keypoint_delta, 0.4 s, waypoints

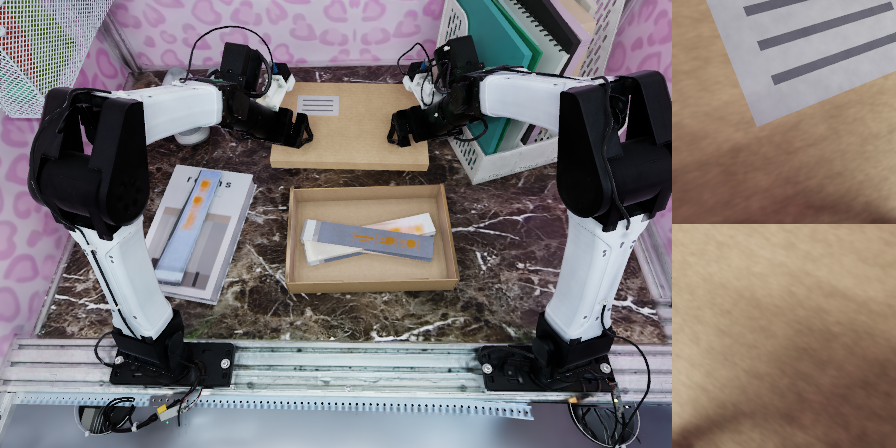R 126 640 564, -40 84 37, 88 25 40, 89. L -123 633 569, 40 82 42, 88 -23 -41, 89. Camera 713, -4 87 49, 100 4 0

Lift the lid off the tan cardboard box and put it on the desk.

R499538496497499494495502498 L500543490504499484508508485
